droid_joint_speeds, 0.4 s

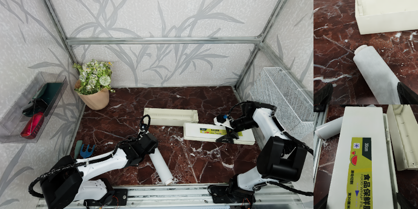R joints -15 87 69 -80 -45 -102, 253 -247 166, 6 71 -70, 99 -10 -2, 85. L joints -50 71 35 -17 -32 -32, 253 133 87, 72 -4 -70, -12 -99 -7, 94. Camera -142 66 880, 63 -1 -77, -2 -100 0

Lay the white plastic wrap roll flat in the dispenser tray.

[0.00, 0.00, 0.00, 0.00, 0.00, 0.00, 0.23, -0.55, 0.70, 0.74, -1.18, -0.23, -1.62, 0.00]
